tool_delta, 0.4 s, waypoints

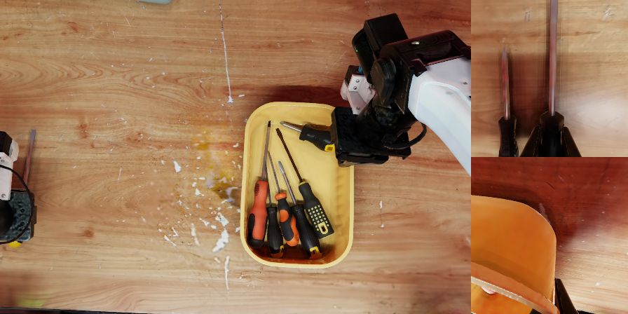R 175 715 128, -20 94 -27, 98 19 -5, 4. L -327 742 60, -1 97 25, 100 2 -4, 19. Camera 763, 1 98 18, 100 -1 0

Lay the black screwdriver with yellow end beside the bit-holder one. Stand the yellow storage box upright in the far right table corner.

R500500500500500500496 L519519449499502498513
